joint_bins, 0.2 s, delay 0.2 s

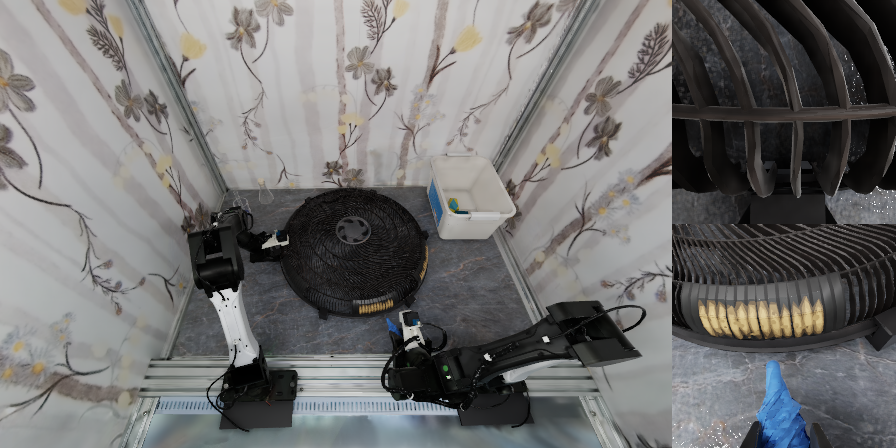R joints 97 76 28 -25 54 79, 107 -75 75, 78 26 -57, 23 -96 -13, 27. L joints 14 127 91 -56 32 96, 411 312 21, 6 -52 -85, -99 -11 0, 27. Camera -127 88 870, 62 0 -78, -3 -100 -2

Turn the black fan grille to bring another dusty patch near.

128 128 128 128 128 128 0 128 129 130 127 128 128 0
